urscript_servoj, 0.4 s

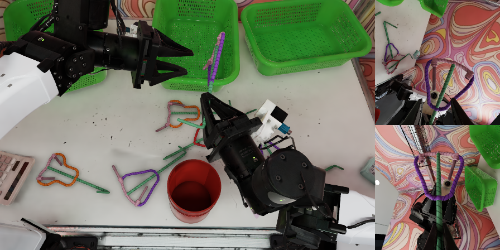R joints 70 60 35 28 43 97, 224 -34 307, 89 44 4, -4 17 -98, 7. L joints -25 89 78 -22 55 -82, 315 8 300, 11 -94 -31, 38 -25 89, 34. Camera -16 15 690, 45 -3 -89, -1 -100 3
servoj([1.2211, 1.0492, 0.6161, 0.4872, 0.7509, 1.6940]) # right
rq_move(236) # right
servoj([-0.4376, 1.5492, 1.3619, -0.3895, 0.9537, -1.4385]) # left
rq_move(160) # left

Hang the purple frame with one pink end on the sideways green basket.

rq_move(241) # right
servoj([-0.4395, 1.5470, 1.3592, -0.3937, 0.9540, -1.4394]) # left
rq_move(159) # left
